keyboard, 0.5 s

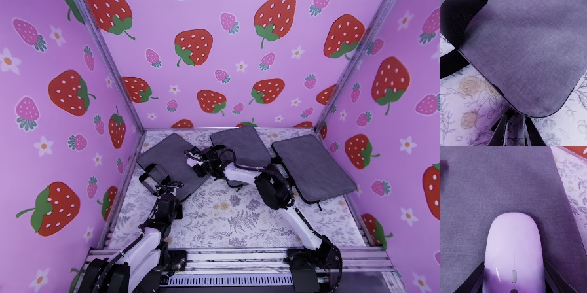R -128 833 560, -59 62 51, 66 0 75, 58. L -223 860 352, -2 72 69, 100 0 3, 18. Camera 879, -1 77 64, 100 1 0

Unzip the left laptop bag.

R> x6 L> a12 r2 w6 e14 l1 x1
